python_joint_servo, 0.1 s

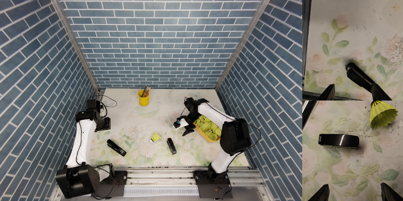R joints 18 102 78 -72 -27 -100, 260 -142 116, -23 41 -88, 89 45 -3, 71. L joints 10 70 67 -69 0 0, 247 348 189, 30 5 -95, 17 -99 0, 52. Camera -122 62 883, 64 0 -77, 0 -100 0
right.servo_j([0.306, 1.772, 1.355, -1.259, -0.479, -1.752])
right.gripper.move(0.071)
left.servo_j([0.168, 1.224, 1.167, -1.206, 0.001, 0.007])
left.gripper.move(0.052)

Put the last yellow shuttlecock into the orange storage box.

right.servo_j([0.558, 1.920, 1.507, -1.186, -0.403, -1.633])
right.gripper.move(0.070)
left.gripper.move(0.053)
